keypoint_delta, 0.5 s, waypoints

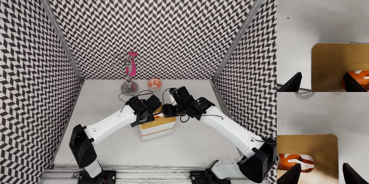R 166 677 418, -28 84 46, 95 18 25, 75. L 6 703 380, -1 93 37, 96 -10 27, 75. Camera 890, -1 77 63, 100 1 0

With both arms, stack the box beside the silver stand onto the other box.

R503477496501504499511502499 L500464496503498500512503504
